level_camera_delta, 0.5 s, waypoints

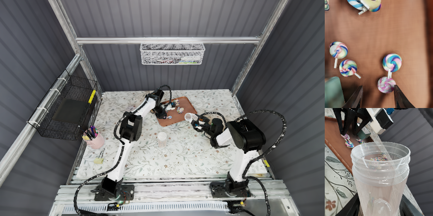R 214 796 548, -57 21 79, 45 -72 52, 54. L 10 852 616, 37 92 14, 26 3 -96, 43. Camera 876, 0 78 63, 100 0 0

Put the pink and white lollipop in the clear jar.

R500500500500500500486 L500510489494502499501
